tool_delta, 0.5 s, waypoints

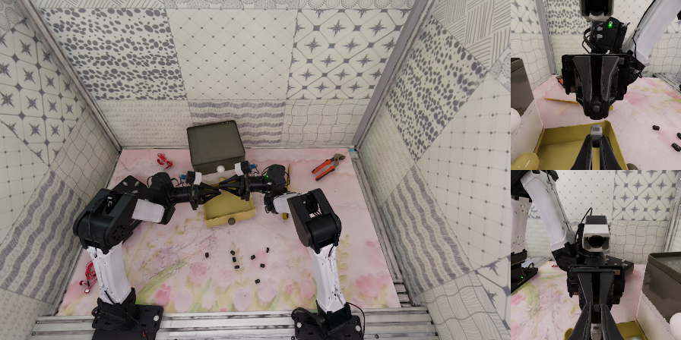R -104 712 476, -99 -8 -11, -11 0 99, 11. L -127 748 474, 99 -1 11, 11 0 -99, 9. Camera 908, 1 79 61, 100 -1 0

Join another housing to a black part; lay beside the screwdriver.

R456494498502495517489 L535500502500505514491
